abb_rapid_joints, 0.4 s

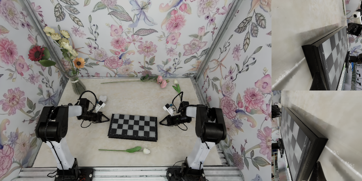R joints -6 110 53 -35 -53 -22, 302 -203 31, 8 80 -59, 28 -59 -76, 0. L joints -1 111 55 -27 58 9, 322 161 40, 6 -84 -53, -28 -53 80, 0. Camera -104 -22 883, 63 -1 -78, -1 -100 1
T_ROB_R: MoveAbsJ [-6.2,110.1,53.4,-35.4,-53.5,-21.7], vmax, fine, tool0;
T_ROB_R: g_MoveTo 0.0;
T_ROB_L: MoveAbsJ [-0.6,111.2,55.4,-26.5,57.6,9.3], vmax, fine, tool0;
T_ROB_L: g_MoveTo 0.0;

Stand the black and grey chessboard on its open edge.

T_ROB_R: MoveAbsJ [-5.5,109.9,52.2,-35.2,-53.5,-21.6], vmax, fine, tool0;
T_ROB_L: MoveAbsJ [-1.6,114.0,59.3,-30.7,53.6,12.9], vmax, fine, tool0;
